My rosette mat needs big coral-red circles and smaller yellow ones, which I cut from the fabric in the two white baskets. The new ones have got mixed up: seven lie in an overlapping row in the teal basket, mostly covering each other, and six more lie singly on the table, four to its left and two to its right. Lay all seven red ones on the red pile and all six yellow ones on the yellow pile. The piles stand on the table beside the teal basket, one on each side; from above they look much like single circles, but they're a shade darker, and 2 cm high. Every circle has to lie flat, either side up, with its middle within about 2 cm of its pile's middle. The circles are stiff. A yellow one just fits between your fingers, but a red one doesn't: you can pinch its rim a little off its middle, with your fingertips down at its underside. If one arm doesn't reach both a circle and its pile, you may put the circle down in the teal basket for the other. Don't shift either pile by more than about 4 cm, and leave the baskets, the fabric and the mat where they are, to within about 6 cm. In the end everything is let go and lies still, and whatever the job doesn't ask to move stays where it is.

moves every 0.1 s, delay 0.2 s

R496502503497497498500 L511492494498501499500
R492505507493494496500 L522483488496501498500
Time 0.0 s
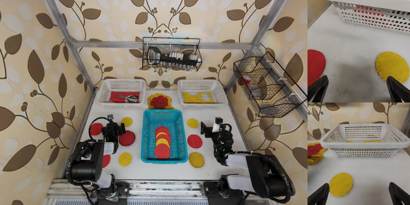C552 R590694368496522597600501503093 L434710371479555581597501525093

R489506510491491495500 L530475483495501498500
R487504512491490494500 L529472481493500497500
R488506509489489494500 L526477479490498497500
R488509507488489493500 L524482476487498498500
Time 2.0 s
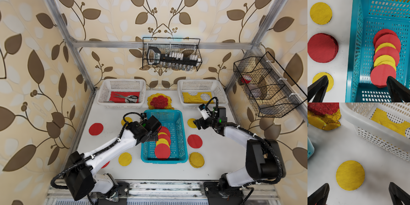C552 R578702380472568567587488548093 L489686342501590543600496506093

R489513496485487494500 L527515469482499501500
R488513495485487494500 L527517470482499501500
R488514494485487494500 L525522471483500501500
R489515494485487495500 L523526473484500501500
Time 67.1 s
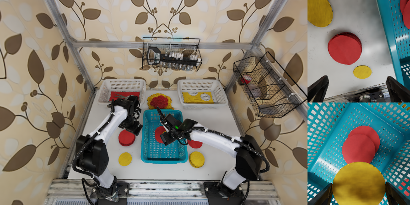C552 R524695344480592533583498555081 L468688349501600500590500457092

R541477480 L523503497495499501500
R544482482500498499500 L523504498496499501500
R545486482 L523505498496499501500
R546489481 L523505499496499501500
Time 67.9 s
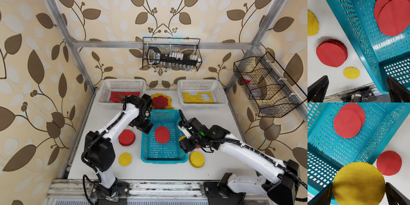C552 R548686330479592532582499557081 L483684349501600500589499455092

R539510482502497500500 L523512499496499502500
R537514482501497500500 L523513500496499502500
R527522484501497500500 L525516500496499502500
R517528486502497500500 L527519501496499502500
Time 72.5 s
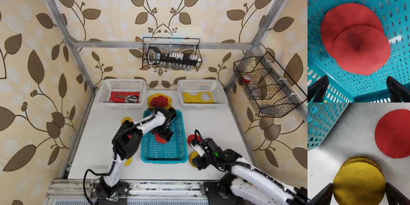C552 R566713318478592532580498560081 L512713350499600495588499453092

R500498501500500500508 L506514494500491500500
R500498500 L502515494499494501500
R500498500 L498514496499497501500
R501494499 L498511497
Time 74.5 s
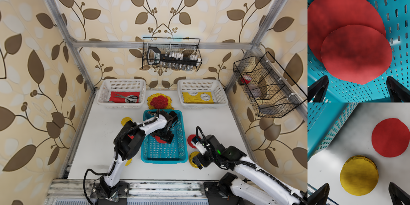C552 R566705319478592532580498560092 L514718349499600496592499460092

hold
L500501501
L499502502500499500500
L500504502
L500506501
L499507501
L499507501
L499505502
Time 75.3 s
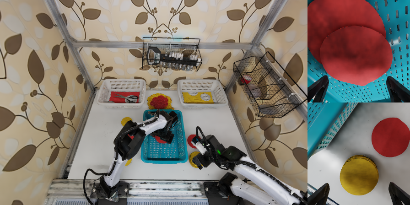C552 R566705319478592532580498560092 L514719349499600496592499460092

L500503502
L499502501
L499502501
hold
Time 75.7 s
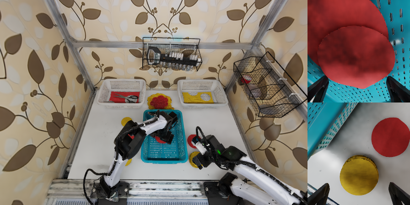C552 R566705319478592532580498560092 L514720349499600496592499461092

hold
hold
L499501501499500500495
L499501501499500500495
L499500501500500500494
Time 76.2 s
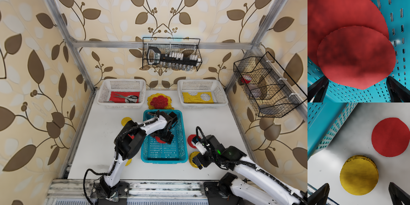C552 R566705319478592532580498560092 L514721349499600496592499461091

L500499501500500500494
L500499501500500500494
L500499501500500500495
L500499501500500500507
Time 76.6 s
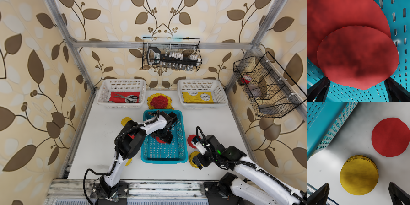C552 R566705319478592532580498560092 L513721349499600495592499461087

hold
hold
hold
hold
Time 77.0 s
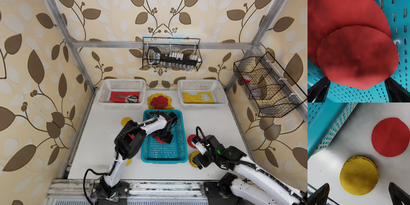C552 R566705319478592532580498560092 L513721349499600495592499461087

hold
R503500505498502499500 L501492501
R505499510497503498500 L501485501
R506498512496503498500 L499471499
R505499510495501498500 L497460497501500499500
R504500507495500498500 L495452495502500499500
R503499506496499499500 L491444494503500498500
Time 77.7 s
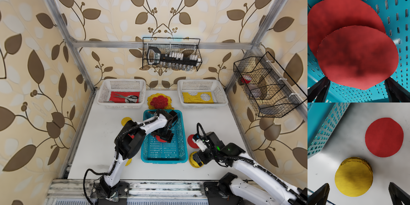C552 R568705322482593531583498555092 L514718349499600494592499461087

R503499506495499499500 L488438493504500497500
R504499505495500498500 L486438492504500497500
R503500504494500498500 L479443490503501498500
R502500503494500498500 L474448489503501499500
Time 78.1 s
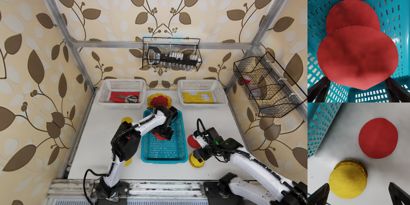C552 R570705326485595528585498553092 L512705348499600495592499462087

R502501503494500498500 L470452488
R502501503494500498500 L464459490502501499500
R502501502494500498500 L460465491503502498500
R502501502494501498500 L457470491503502498500
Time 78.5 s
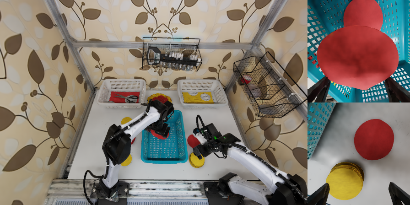C552 R571705328488596525586498551092 L505692347500600496593498463087

R502501502493501498500 L454481490502503499500
R503501502493501498500 L454488491501503500500
R503502502493502498500 L455494493501504500500
R503503502493502498500 L455498494501504500500
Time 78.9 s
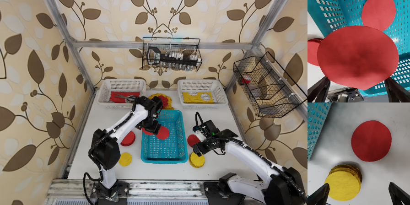C552 R571704331490597521587498549092 L491685346502600498593498464087

R502503501493502498500 L456501495502505500500
R502503502493502498500 L458503497503505499500
R502503502493502498500 L460507500503505499500
R503503502493503498500 L462512501504505499500
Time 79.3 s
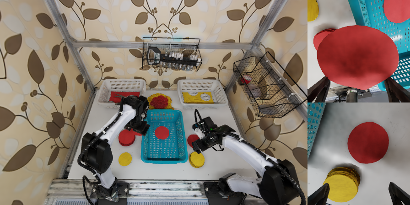C552 R571705334493598517588499547092 L476686345501600495594498465087

R503504501493503497500 L464515502504505499500
R503504501492503497500 L468521502504505500500
R503504502492503497500 L472525504505505500500
R503504501493503497500 L480522504505505500500
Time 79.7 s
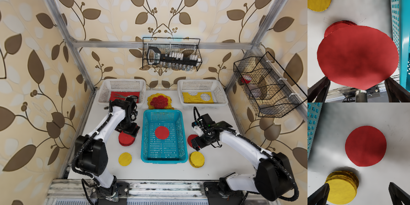C552 R571705337494599514589499545092 L462692344501600492594496466087

R504507500492504497500 L486522505505505500500
R504510499492504497500 L492522507506505500500
R505510498492503497500 L495518506505504500500
R505511498492504497500 L497517505504503501500
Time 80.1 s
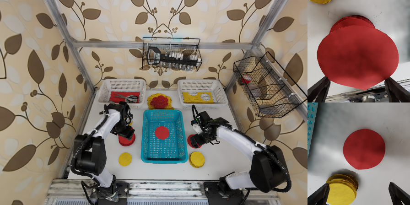C552 R571706339496599510590499543092 L455699344501600491593496464087

R504511499492504497500 L498517505504502501500
R504509499493503497500 L499515503502502501500
R504510499493503496500 L499515501
R504510499493504496500 L499512502
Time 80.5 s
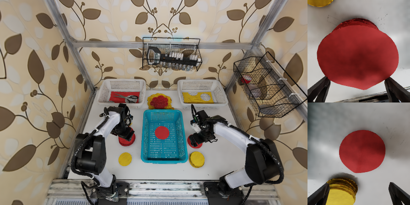C552 R571709341498600504592500539092 L454705345501600493593497462087

R504509499493504497500 L499511501
R505509496494503497500 L499510500
R505508494495501498500 L499510500
R504508493496501498500 L499510499
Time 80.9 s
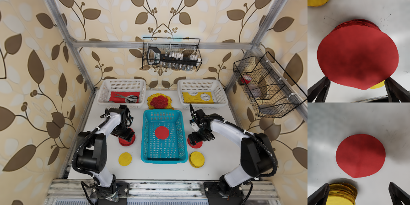C552 R572712343501600501593499536092 L454708346500600493592497462087

R504509493496500499500 L499509499
R504511493496500499500 L499508499
R504512492496500498500 L499506499
R504512490495500498500 L499505499
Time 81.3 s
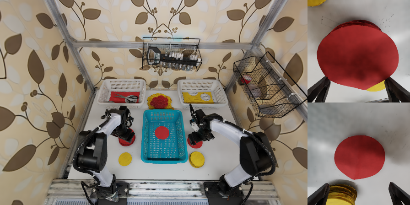C552 R572713343501600501593499536092 L454710346501600494592497462087

R505510489495500498500 L499504498
R505509489495500498500 L499504498
R505508488495500498500 L499503498
R505508488495500498500 L499503497
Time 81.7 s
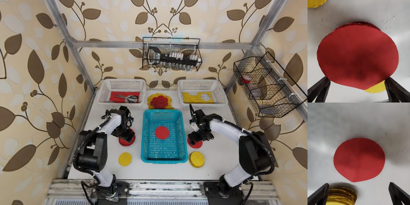C552 R571714344501600501593499536092 L454711346501600494592497462087

R504507490495500498500 L499502498
R503504493496500499500
R502502495
R502500496 L500498501
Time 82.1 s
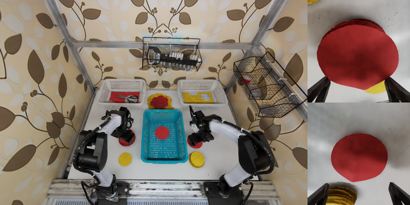C552 R572715342502600499593499536092 L454712345500600493592498461087

R501500497
hold
hold
hold
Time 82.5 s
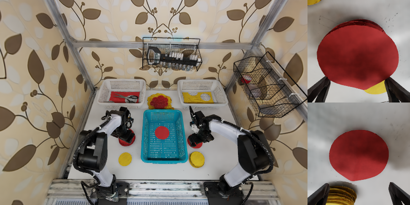C552 R573716341502600497593499535092 L454712345500600494592498461086

hold
hold
hold
hold
hold
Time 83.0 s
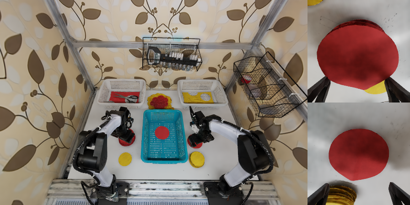C552 R573716341503600497594499535092 L454712346500600495592498461086

R499503500501504500500 L500500500500500500514
R498507499501509500500 L500500500500500500506
R497510498501512500500 L500499500500500500505
R495511501502514500500 L500498500
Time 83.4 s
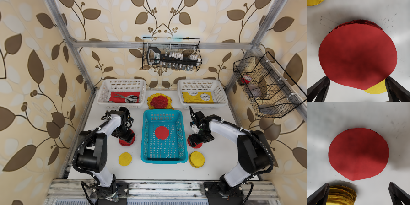C552 R573716341503600496594499535092 L454712346500600495592498461088

R495512503502511501500 L500494500
R495513505502508501500 L500489500
R495511505502504501500 L500486500
R495508505502502501500 L501484502
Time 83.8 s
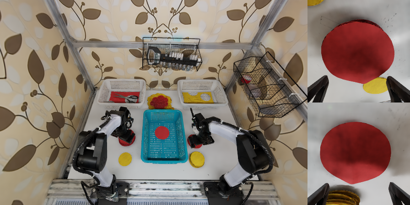C552 R574719339503600495597498523093 L454712345500600495592498461092

R495505505 L501484504
R495504505 L501485504
R496504504 L501485503
R496504503 L501487503
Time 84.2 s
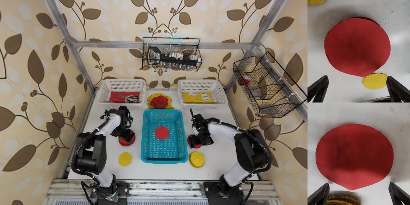C552 R573721339503600496598498521093 L454708345500600494592498461092

R496505502 L501489503
R496506502 L501492503
R496505502 L501494503
R496504503 L501494504
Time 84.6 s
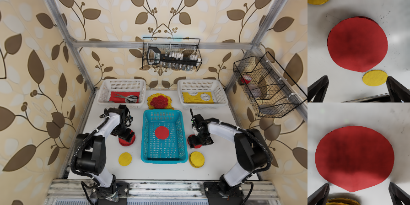C552 R573722339503600496598498521093 L454706345500600494592498461092

R496502503 L501494505
R496502503 L501495504
R496502503 L501497503
R496502503
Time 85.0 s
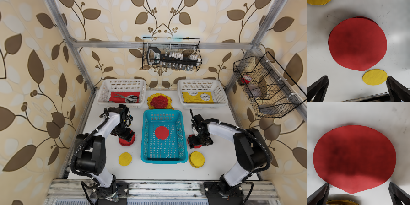C552 R573723339503600496598498521093 L454705345500600494592498461092

R496502502
R497502502
R497501502
R497502502501500500495
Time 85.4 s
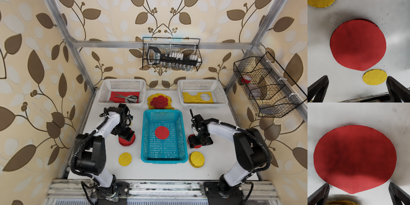C552 R573723339503600496598498521093 L454704346500600495592498461092

R497502501500500500495
R498502501500500500494
R499501501500500500494
R499501501500500500494
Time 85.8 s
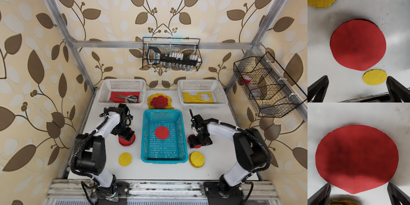C552 R573723339502600496598499521087 L454704346500600495592498461092

R500501501500500500494
R500501501500500500494
R501501501500500500494
R501501500500500500494
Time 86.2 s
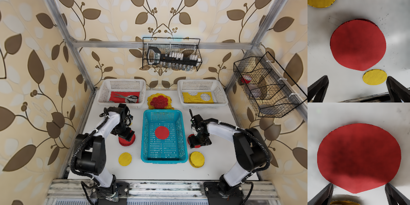C552 R572723339502600496598499520079 L454704346500600495592498461092

R501501500500500500494
R501501500500500500495
hold
hold
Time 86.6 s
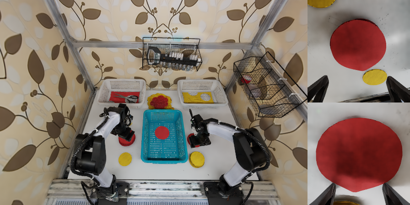C552 R572723340502600496598499520071 L454704346500600495592498461092

hold
hold
R501500499500500500524
R501498499500500500524
R503495500500500499513
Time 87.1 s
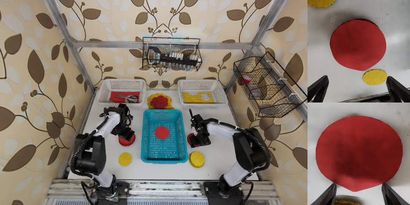C552 R572723340502600496598499520075 L454704346500600495592498461092

R505492502
R503491504
R502490507
R501489509
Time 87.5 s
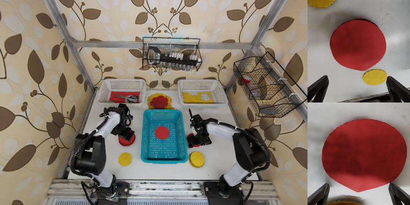C552 R571723340501600497598500521092 L454704346500600495592498461092

R502490507
R503491505
R504493504
R504493503
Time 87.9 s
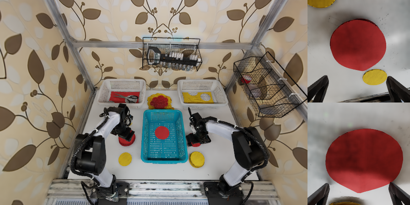C552 R570722342500600497598500521092 L454704346500600495592498461092

R504493503
R504493502
R504493502
R504493502
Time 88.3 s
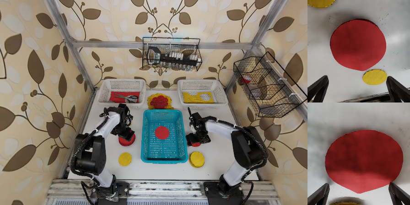C552 R570722342501600496598500521092 L454704346500600495592498461092

R504493502
R504493502
R503494501
R502496501
R501497500
R500497501
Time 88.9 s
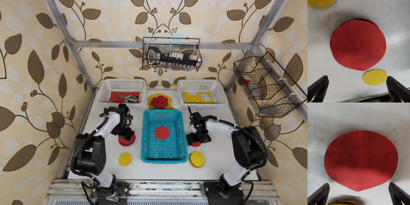C552 R571721343502600496598499520092 L454704346500600495592498461092

R500497501
R499497501
R499497502
R499498501
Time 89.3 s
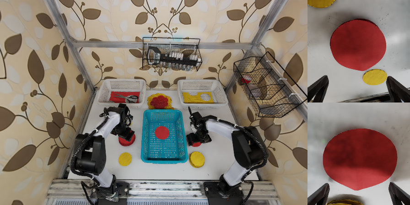C552 R571721342502600495598499521092 L454704346500600495592498461092

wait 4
R501502501500499500500
R501504502500497500500
R501506502
R501508502
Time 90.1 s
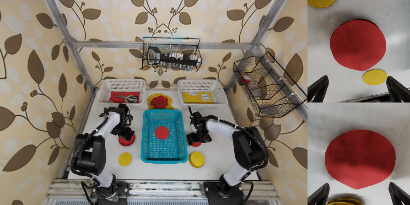C552 R571720343502600497598499521092 L454704346500600495592498461092

R501510502
R501511501
R501511499
R502511497
